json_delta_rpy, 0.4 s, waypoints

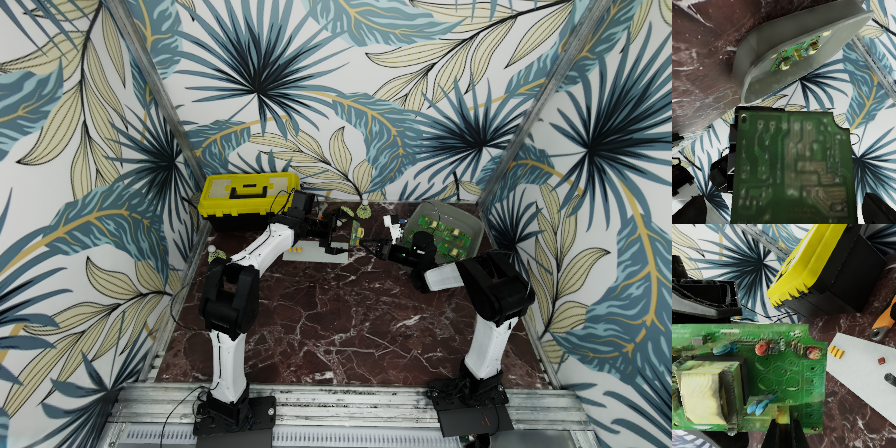R 407 -70 166, 47 88 -3, 49 -29 -82, 7. L 415 -32 203, 2 -92 -39, 82 -21 53, 90. Camera -93 67 887, 63 -6 -78, -9 -100 1

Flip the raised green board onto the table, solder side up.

{"right": {"position": {"x": -0.1, "y": 0.3, "z": -1.1}, "rotation": {"roll": 0.0, "pitch": -0.3, "yaw": 0.5}, "grip": 0.00}, "left": {"position": {"x": -1.8, "y": 14.9, "z": 12.8}, "rotation": {"roll": -0.2, "pitch": -0.6, "yaw": 1.4}, "grip": 1.00}}
